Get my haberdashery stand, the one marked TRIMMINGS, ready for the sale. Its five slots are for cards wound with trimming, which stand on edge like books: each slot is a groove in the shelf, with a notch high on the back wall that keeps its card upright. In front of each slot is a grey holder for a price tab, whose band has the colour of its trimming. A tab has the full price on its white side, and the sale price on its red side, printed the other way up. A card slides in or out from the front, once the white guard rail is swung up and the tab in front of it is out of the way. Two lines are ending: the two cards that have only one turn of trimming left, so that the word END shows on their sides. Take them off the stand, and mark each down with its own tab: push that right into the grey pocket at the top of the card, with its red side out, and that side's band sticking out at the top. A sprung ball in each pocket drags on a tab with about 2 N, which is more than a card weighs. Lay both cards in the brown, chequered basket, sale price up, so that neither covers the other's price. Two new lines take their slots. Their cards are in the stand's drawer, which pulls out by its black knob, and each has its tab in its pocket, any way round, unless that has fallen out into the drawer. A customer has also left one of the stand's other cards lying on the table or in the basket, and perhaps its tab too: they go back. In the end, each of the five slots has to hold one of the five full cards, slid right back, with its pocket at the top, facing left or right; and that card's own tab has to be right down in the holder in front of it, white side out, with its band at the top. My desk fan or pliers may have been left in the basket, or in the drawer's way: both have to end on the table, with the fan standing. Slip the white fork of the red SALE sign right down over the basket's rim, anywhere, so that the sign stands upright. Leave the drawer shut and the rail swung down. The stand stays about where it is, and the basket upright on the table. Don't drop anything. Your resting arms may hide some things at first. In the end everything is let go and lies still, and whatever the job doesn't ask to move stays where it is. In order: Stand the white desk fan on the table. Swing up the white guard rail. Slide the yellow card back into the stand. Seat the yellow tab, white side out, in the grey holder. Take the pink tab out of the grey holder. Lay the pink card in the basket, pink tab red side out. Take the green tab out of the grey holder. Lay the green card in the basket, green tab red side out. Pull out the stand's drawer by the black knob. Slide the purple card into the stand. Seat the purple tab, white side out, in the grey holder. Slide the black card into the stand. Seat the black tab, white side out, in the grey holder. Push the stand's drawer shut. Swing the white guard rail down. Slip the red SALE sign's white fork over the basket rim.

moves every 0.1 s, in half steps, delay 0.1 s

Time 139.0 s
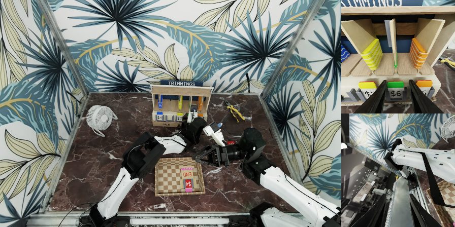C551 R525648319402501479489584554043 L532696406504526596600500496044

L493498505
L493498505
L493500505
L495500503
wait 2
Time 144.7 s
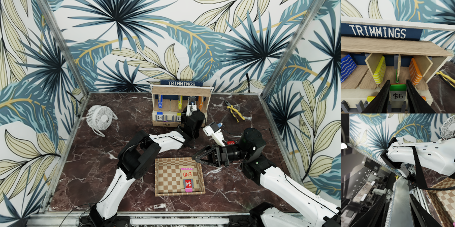C551 R525648319402501479489584554043 L530684409504520598600493497031

L500440429502522472500
L497422416500534461500
L498410418504540452500
L495408423505542448500
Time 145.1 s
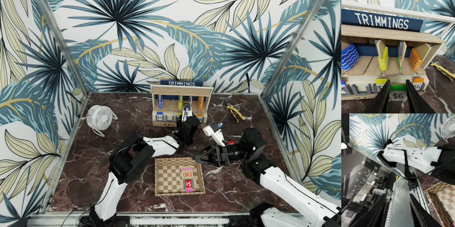C551 R525648319402501479489584554043 L526684397517525595598484487031

L493414423503544447500
L489420426503544447500
L484422427501544447500
L484420427503544447500
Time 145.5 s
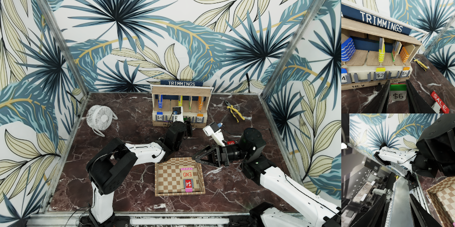C551 R525648319402501479489584554043 L522679385539524589588463471031

L485420423503544447500
L486418421503544447500
L484418419502546449500
L482418417504546450500
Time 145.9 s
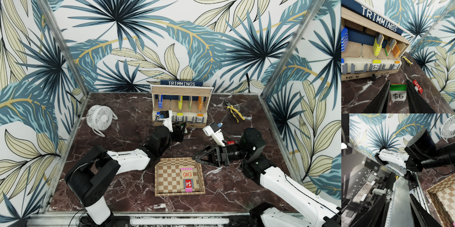C551 R525648319402501479489584554043 L517675376557519580574446460031

L481420414504546450500
R496504511507500504500 L479422412504546450500
R491508525513500507500 L477420412506546450500
R485524544513500507500 L478420416508544453500
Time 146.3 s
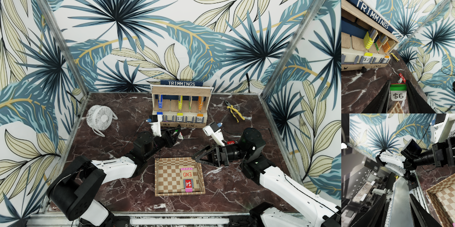C551 R525649320402501479489583554043 L511671365573508568553430452031

R480534555513500507500 L480420418509542455500
R484530550513498507500 L484424427510536461500
R484530548511498504500 L482432431511534466500
R484526548511498504500 L481436435510530469500
